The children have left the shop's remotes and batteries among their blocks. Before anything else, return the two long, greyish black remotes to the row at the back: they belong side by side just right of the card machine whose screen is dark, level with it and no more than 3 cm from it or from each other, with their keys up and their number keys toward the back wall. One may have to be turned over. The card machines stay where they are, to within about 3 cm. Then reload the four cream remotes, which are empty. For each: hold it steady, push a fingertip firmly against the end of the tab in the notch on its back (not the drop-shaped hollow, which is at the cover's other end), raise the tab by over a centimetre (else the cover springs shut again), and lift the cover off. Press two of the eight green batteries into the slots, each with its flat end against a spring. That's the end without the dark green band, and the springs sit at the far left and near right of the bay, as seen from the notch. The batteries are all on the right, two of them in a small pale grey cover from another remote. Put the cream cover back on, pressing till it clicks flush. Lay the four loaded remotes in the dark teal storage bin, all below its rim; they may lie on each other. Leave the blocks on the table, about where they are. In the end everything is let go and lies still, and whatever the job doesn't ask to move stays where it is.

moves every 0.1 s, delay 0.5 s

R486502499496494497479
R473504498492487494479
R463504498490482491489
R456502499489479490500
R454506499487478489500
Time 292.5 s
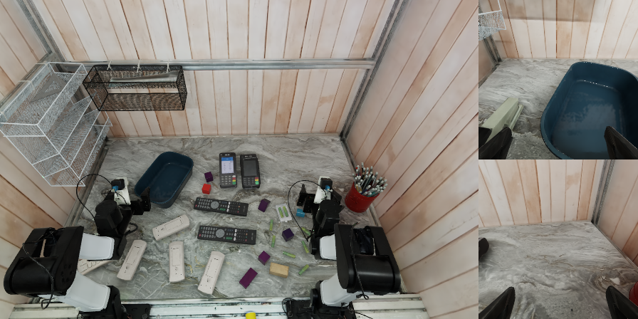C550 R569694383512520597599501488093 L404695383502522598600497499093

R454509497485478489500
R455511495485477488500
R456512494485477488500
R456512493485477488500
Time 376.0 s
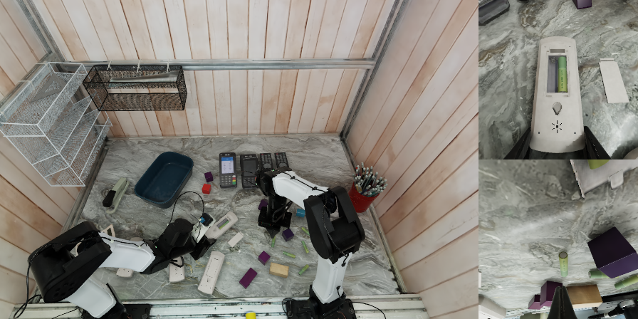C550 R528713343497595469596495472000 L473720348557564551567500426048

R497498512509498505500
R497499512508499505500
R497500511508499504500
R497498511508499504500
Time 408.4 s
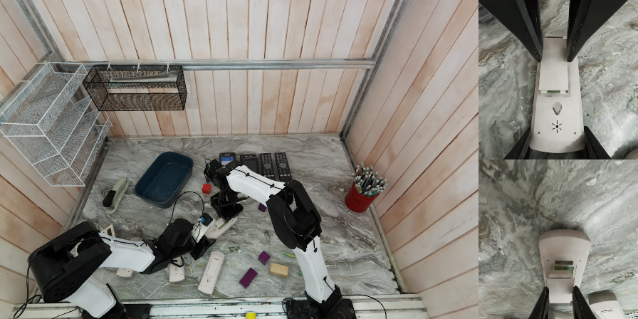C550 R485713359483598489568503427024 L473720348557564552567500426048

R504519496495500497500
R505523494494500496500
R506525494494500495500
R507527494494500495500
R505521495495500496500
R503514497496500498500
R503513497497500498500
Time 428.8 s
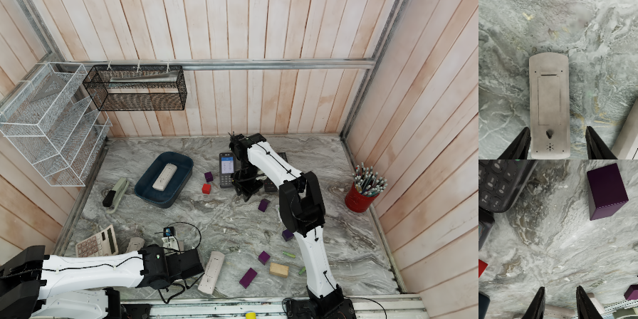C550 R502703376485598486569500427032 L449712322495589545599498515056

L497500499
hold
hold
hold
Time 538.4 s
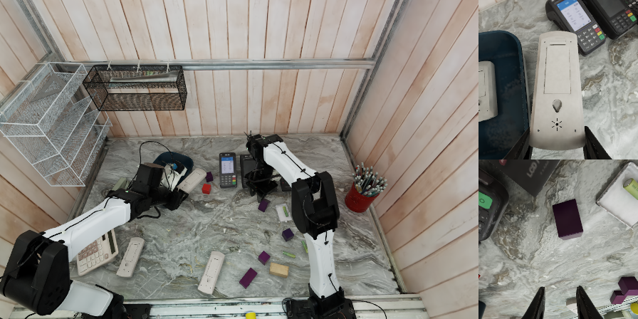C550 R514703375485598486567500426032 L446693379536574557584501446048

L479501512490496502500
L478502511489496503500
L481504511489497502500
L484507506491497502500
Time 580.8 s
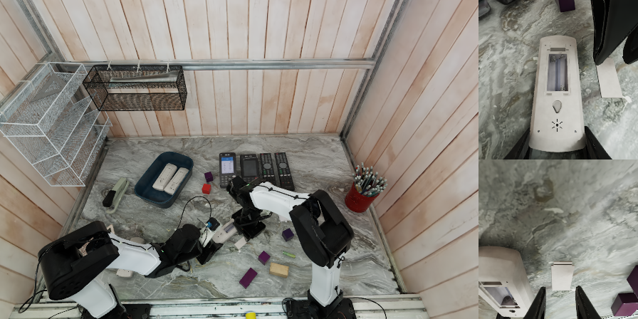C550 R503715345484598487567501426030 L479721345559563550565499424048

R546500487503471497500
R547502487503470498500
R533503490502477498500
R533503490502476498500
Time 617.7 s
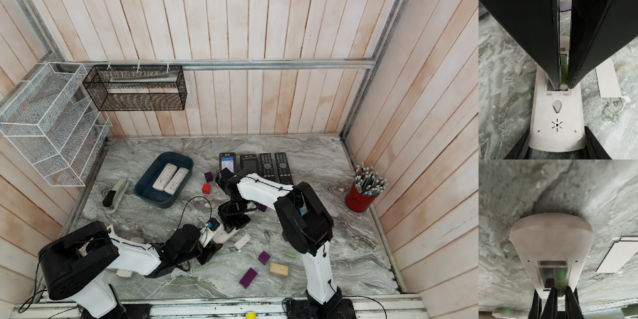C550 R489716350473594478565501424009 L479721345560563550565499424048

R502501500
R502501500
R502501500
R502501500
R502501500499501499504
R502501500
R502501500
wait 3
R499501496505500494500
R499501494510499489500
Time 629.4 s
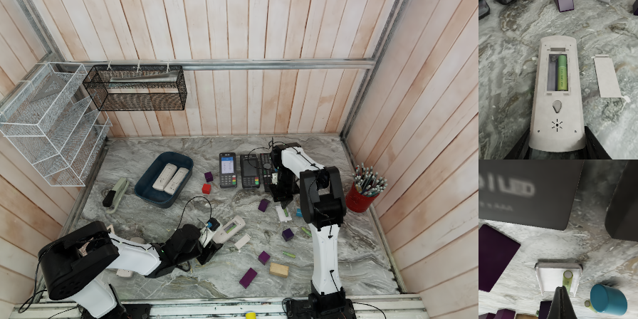C550 R541718374503596474598502520000 L479721345560563550565499424048

R505491498
R504491499
R501491499
R500492500
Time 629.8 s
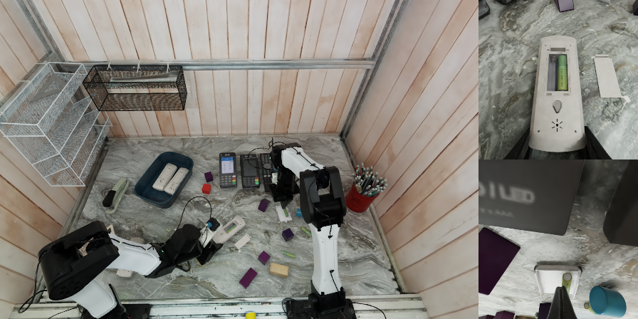C550 R541718375504597475598502521000 L479721345560563550565499424048

R499493501
R499497501
hold
hold
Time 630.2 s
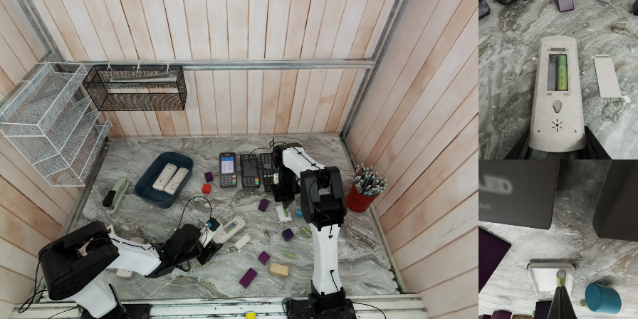C550 R543717374505596474598500520000 L479721345560563550565499424048

hold
hold
hold
R500501501500500500514
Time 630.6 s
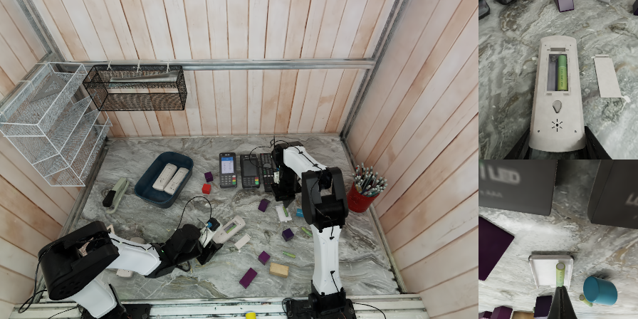C550 R543715374505597475598500520000 L479721345560563550565499424048

R500501501500500500514
R500501501500500500510
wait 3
R499505501
R499508501
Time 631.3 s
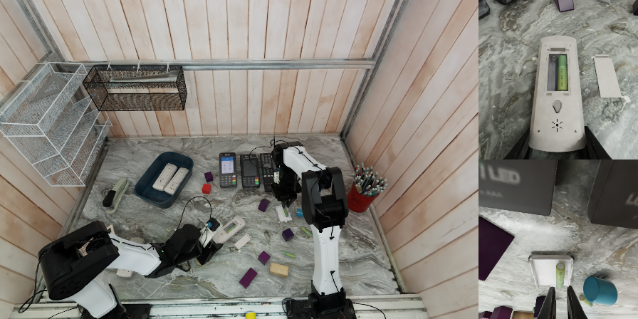C550 R543715374505597475598500520013 L479721345560563550565499424048

R500511501
R500511500
R500513499
R500515498499501500500
R501517497
R501518497
R500514498
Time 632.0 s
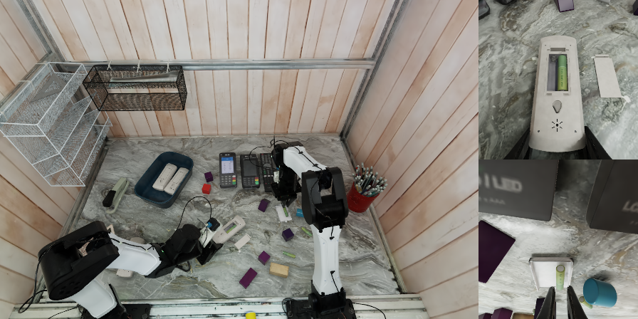C550 R543716375505597476598500520013 L479721345560563550565499424048

R500512499
R500511497
R500511496497501500500
R501511496497501500500
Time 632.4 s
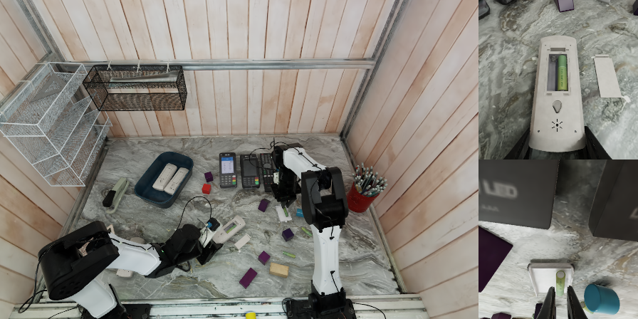C550 R543718375505597477598500520013 L479721345560563550565499424048

R501511496497501500500
R500510496497501500500
R500507497
R500503499
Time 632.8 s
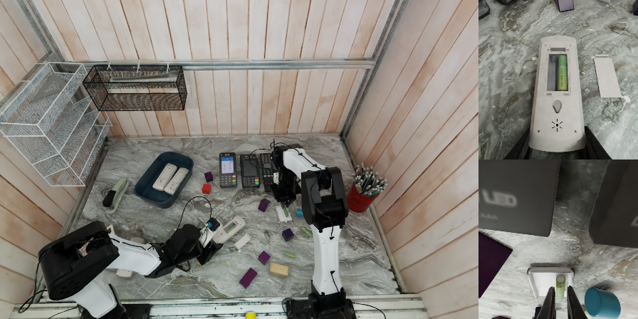C550 R543718375504597478598500520013 L479721345560563550565499424048

hold
hold
hold
R500500500500500500495
R500500500500500500495
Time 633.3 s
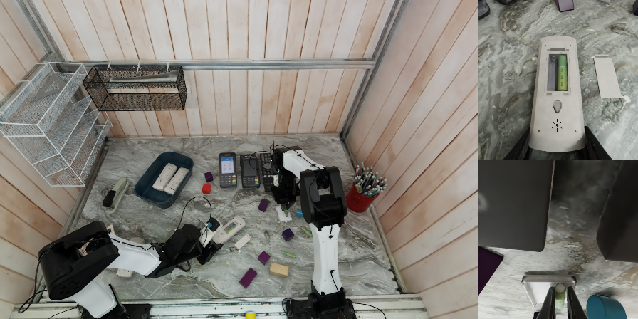C550 R543721374505597475598500520013 L479721345560563550565499424048

R500500500500500500495
hold
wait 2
R498480499501504500500
R495460498502507500500
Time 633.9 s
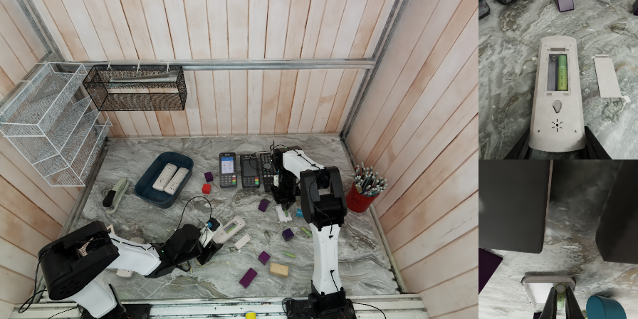C550 R543721374505597476598500520010 L479721345560563550565499424048

R489448497503513500500
R483440496506518501500
R474447490507523502500
R464458485506525502500
R456472483506525502500
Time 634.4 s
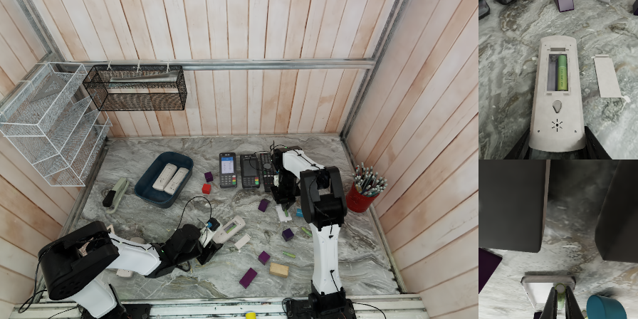C550 R543720374505597475598500518009 L479721345560563550565499424048

R453482482505525502500
R462488485505522502500
R462488490507522503500
R461488492509523503500
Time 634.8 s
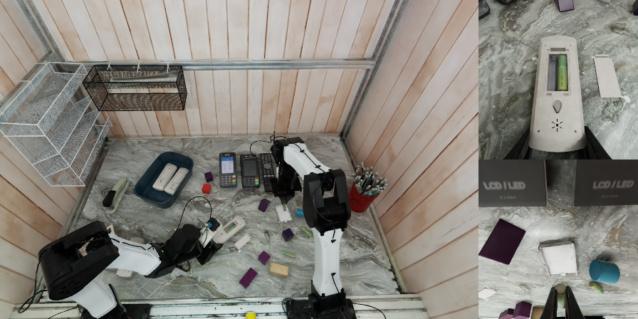C550 R539708374501598479600499501009 L479721345560563550565499424048

R463487494509520503500
R459487494509521503500
R458487494509523503500
R465488495508521503500
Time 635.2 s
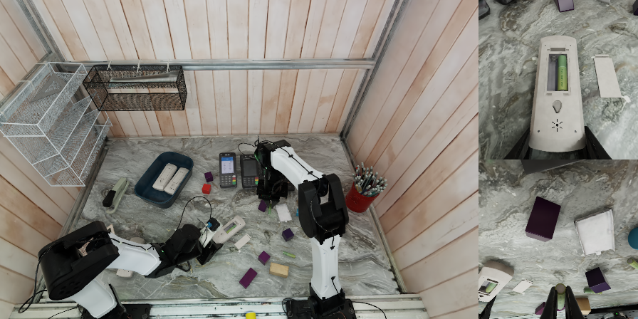C550 R526705368498598481598498481009 L479721345560563550565499424048

R463487493509522503500
R461487493510524503500
R467487495509520503500
R467489496510521503500
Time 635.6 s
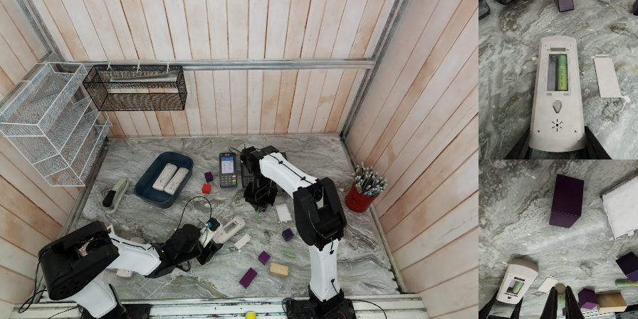C550 R515705364496599487593499463009 L479721345560563550565499424048

R471491498510522502500
R477491500509519502500
R481491501509514502500
R487494504508510502500
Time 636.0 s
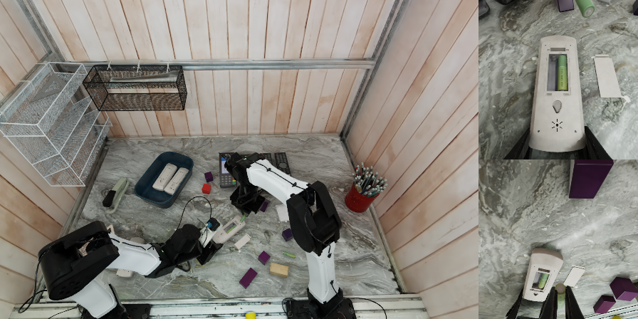C550 R503706359493599491584501446009 L479721345560563550565499424048

R493500504506508500500
R495503504505506499500
R497505503504504499500
R498507503503503498500
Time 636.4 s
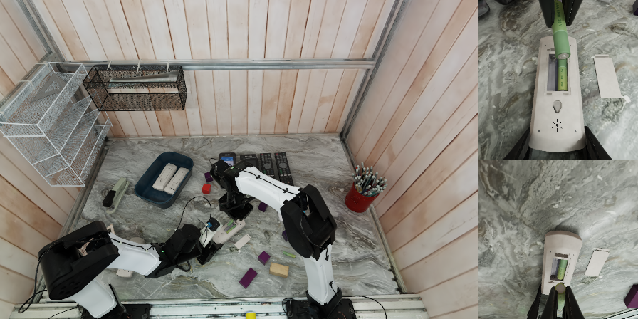C550 R494706356492600497573504432009 L479721345560563550565499424048

R498508502502502498500
R498509502502501498500
R498509502502501497500
R498509502502501497500
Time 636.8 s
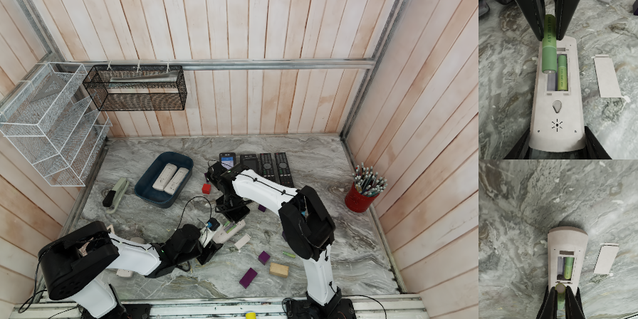C550 R492708356491600499567505426009 L479721345560563550565499424048

R498506502503500498500
R498502502503500499500
R499500502503499499500
R498498503503499499500
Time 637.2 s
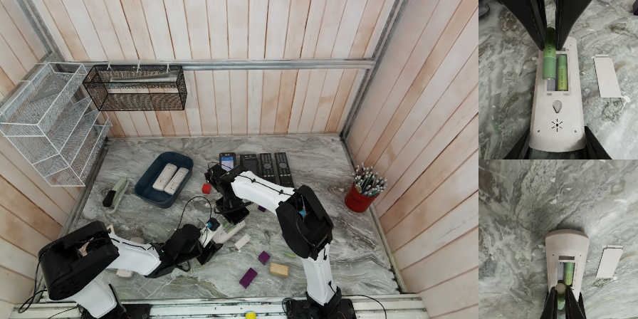C550 R492710356492600499565504424009 L479721345560563550565499424048

R499498503503499499500
R499498503503499499500
R498498502503499499500
R499498502
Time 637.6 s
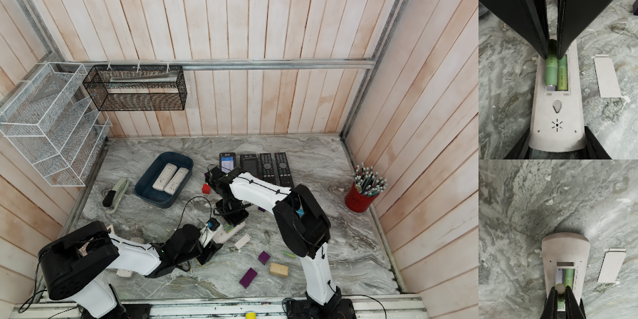C550 R492713356494600498565503424009 L479721345560563550565499424048

R499498502
R500498502
R500498501
R499498501
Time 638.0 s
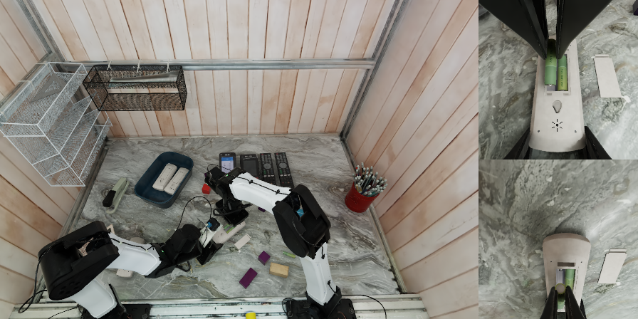C550 R492713356494600499565503424009 L479721345560563550565499424048

R499498501
hold
R499498501
hold
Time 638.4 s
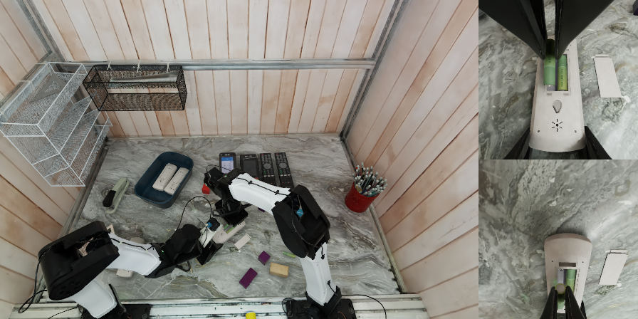C550 R491713356495600500565503424009 L479721345560563550565499424048

hold
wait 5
R502504499499500500500
R503507498497500499500
R503508498497500499500
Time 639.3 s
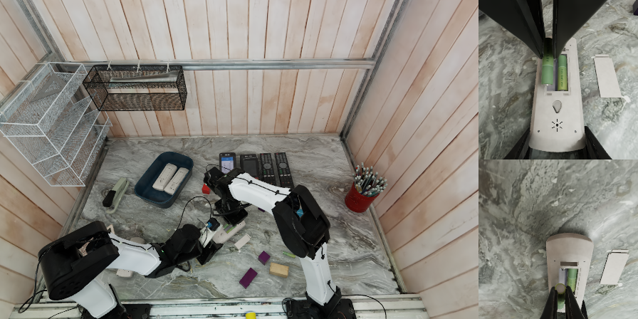C550 R491713357495600501565504424009 L479721345560563550565499424048

R503511497496500498500
R504513495495499498500
R504515495495499498500
R503512495495499498500
R503510495496499499500
R503509495496499499500
R502507496496499499500
R501507495496499499500
R499507494496499499500
R499506494497499499500
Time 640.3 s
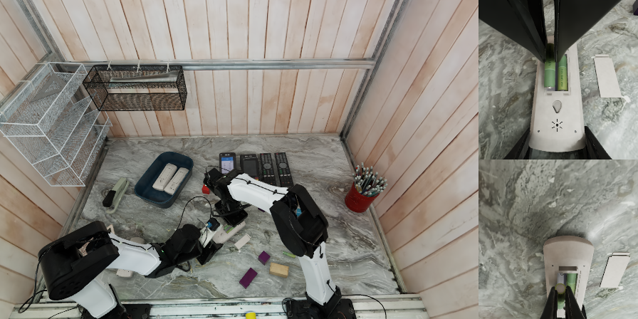C550 R491714356496600499565502424009 L479721345560563550565499424048

R499504496
R500503497
R500503497
R500503497
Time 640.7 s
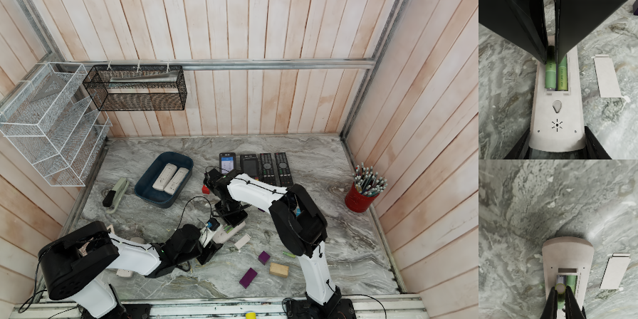C550 R492715356497600498565501424009 L479721345560563550565499424048

R500503497
R500503497
R500502498
R500502498
R500501498
R500501498
R500501499
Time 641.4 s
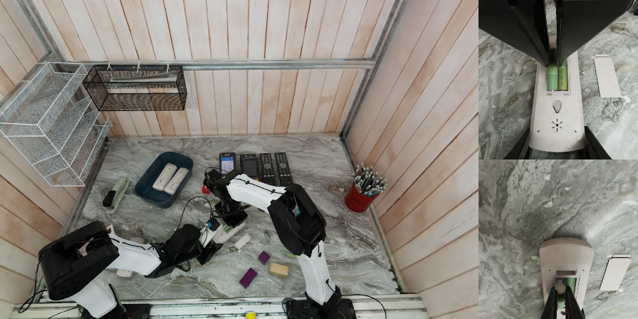C550 R492716356497600497565500424009 L479721345560563550565499424048

hold
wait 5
R500500499500500501505
R500500499500500501505
hold
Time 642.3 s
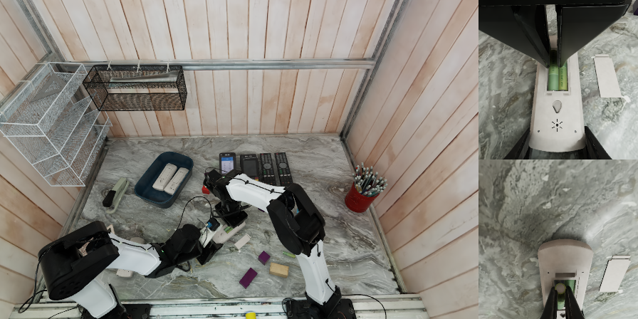C550 R492717356498600497565499424009 L479721345560563550565499424048

hold
hold
hold
R500499503498500504500
R499499505495501507500
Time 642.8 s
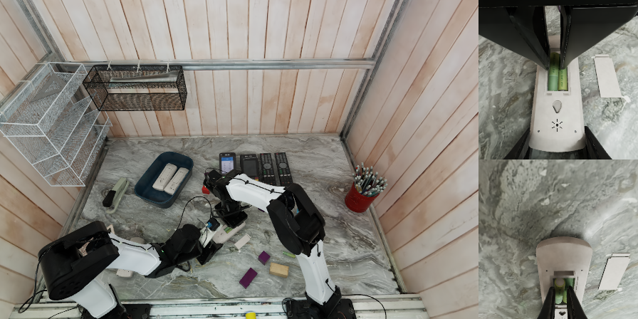C550 R491716355497600495566498424013 L479721345560563550565499424048

R497499506492501511500
R496500507491501513500
R494500505493500510500
R493501504496499507500
R493491504499499504500
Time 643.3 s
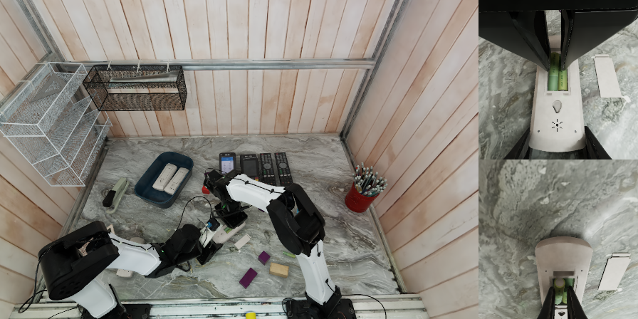C550 R491717355496600494566498425013 L479721345560563550565499424048

R494481504
R495482505
R497487503
R500492500
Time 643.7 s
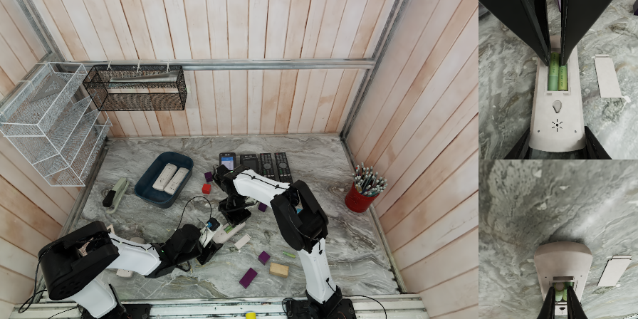C550 R492716356487598486564498423013 L479721345560563550565499424048

R500493500
R500495500502500502500
R501498500503500503500
R501498500503500503500
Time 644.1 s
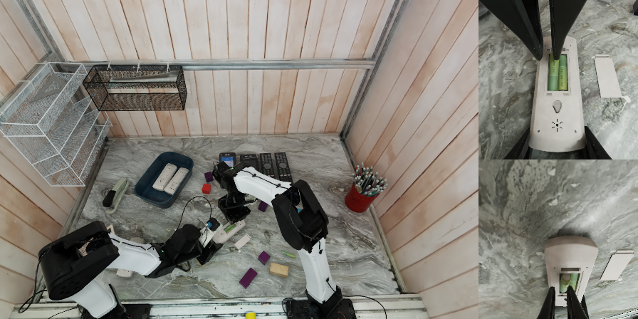C550 R491714357485598486565500424013 L479721345560563550565499424048

R500495502503500503500
R497491505504500504500
R497491504503500503500
R498491503503500503500
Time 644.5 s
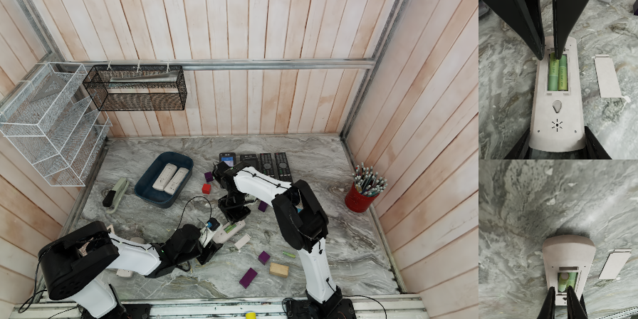C550 R492714357485598486565499424013 L479721345560563550565499424048

R499492502503500502500
R499493502502500502500
R499495501
hold
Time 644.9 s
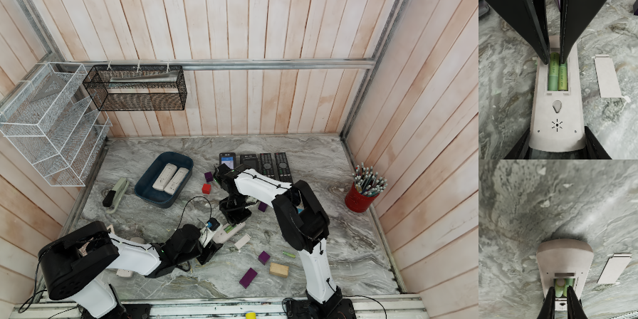C550 R492715356485598486565499424013 L479721345560563550565499424048

hold
hold
R500500501500500500495
R500500501500500500495
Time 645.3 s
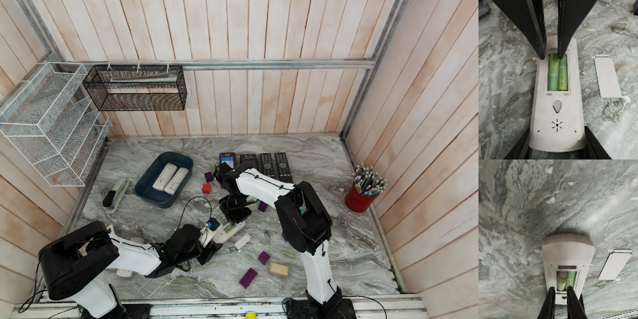C550 R492713356483598488565502424013 L479721345560563550565499424048

R500500501500500500494
R499500500500500500495
hold
hold
hold
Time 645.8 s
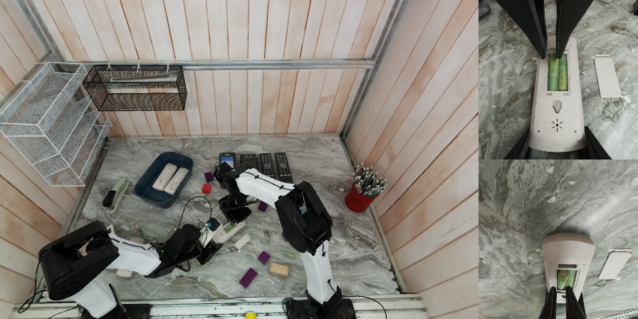C550 R491713356482598488565503424009 L479721345560563550565499424048

hold
R501508500498501498500
R503515498496501496500
R502515499497501497500
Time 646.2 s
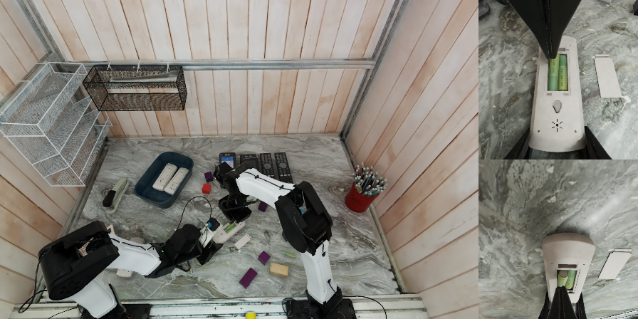C550 R491713356482598488566503424000 L479721345560563550565499424048

R503515498497501497500
R503512498497501497500
R502510498497501497500
R504514496497500496500
R506518495496501496500
R509522493495501494500
R512527491494501493500
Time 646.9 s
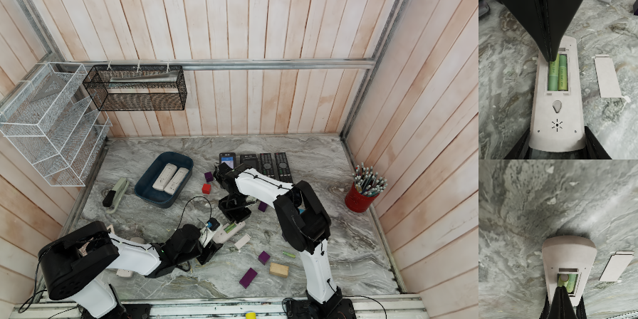C550 R491714356483598487566502424000 L479721345560563550565499424048

R514532488493500491500
R516538486492500489500
R518541485491500488500
R520543484490501487500
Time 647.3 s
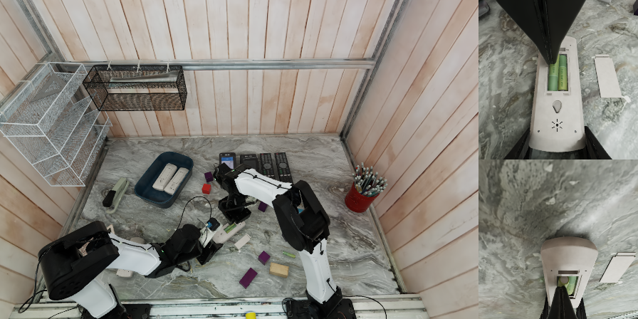C550 R491715356483598487566501424000 L479721345560563550565499424048

R520541485491501488500
R519537485492500489500
R500500500500500500500
R500500500
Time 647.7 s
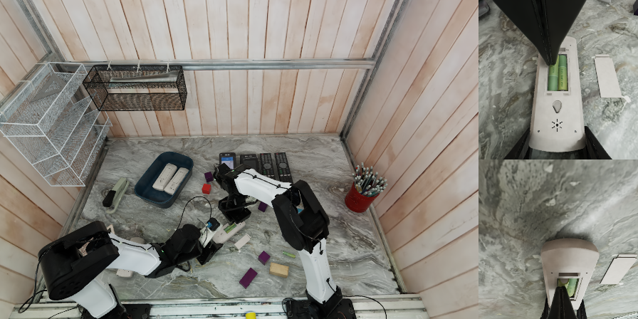C550 R491716356483598486565501424000 L479721345560563550565499424048

hold
hold
R501487499
R501473499
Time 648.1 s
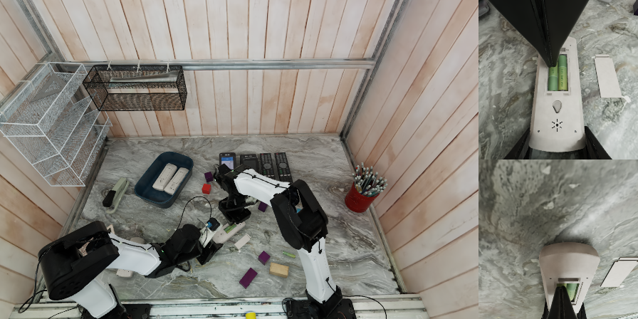C550 R491717356484598485565499424000 L479721345560563550565499424048

R502472497
R504476495501500501500
R516487482505501503500
R524495473508501505500
R521498476507501505500
R512499488509502506500
R507504495509502506500
R509508491507502504500
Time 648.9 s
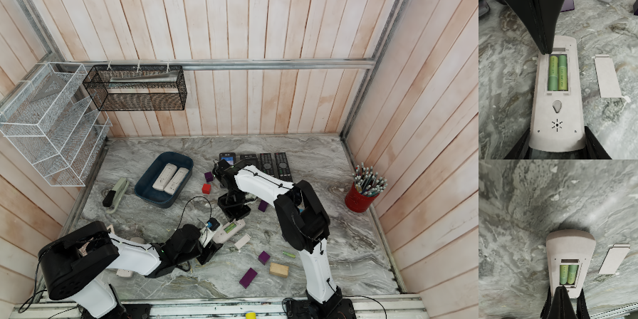C550 R491711356483598487565501424000 L479721345560563550565499424048

R506509495504502501500
R502509501502502500500
R501511503501502499500
R504513500499501497500
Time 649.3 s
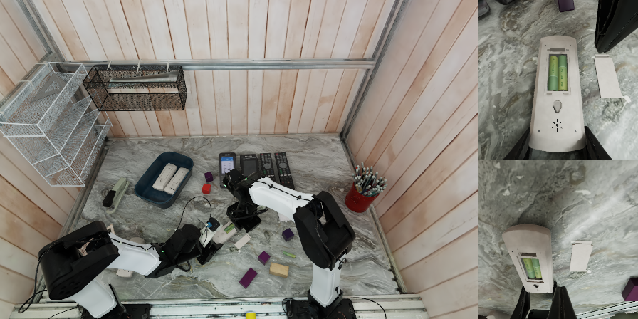C550 R499711347479597491565507424000 L479721345560563550565499424048

R505516497497501496500
R506517497496501495500
R506517497496501495500
R505515497497501496500
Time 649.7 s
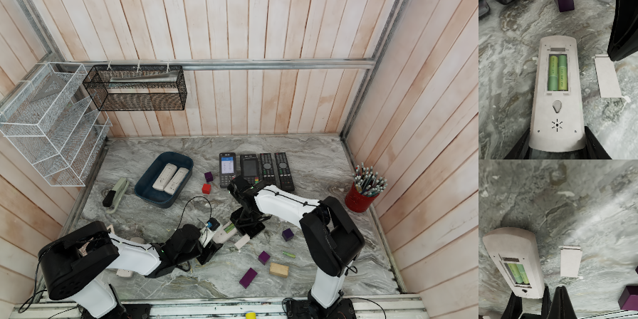C550 R500713345477597494565511424000 L479721345560563550565499424048

R504511497498501497500
R504508498499501497500
R504508498499501497500
R504508498499501497500
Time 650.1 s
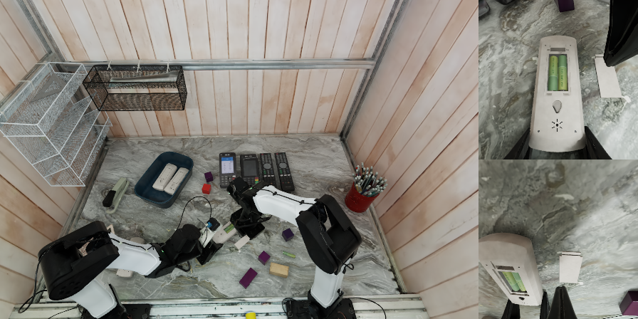C550 R501716345478597492565508424000 L479721345560563550565499424048

R505508498499501497500
R505507498499501497500
R505506499
R503504499
R502502500
hold
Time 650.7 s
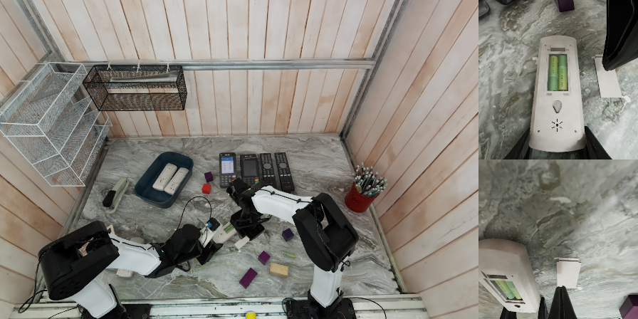C550 R501717344480597490565506424000 L479721345560563550565499424048

hold
hold
R500500500500500500536
R500500500500500500536
